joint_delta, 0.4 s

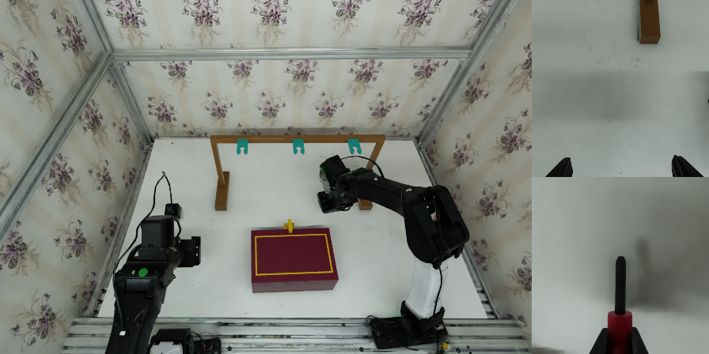R joints 20 112 75 -37 2 13, 394 -168 40, 28 7 -96, 13 -99 -3, 15. L joints -5 49 46 -49 0 0, 238 281 180, 63 -6 -78, -9 -100 0, 70. Camera -109 95 891, 61 -6 -79, -10 -99 0

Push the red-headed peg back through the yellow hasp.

R504465474496393288485
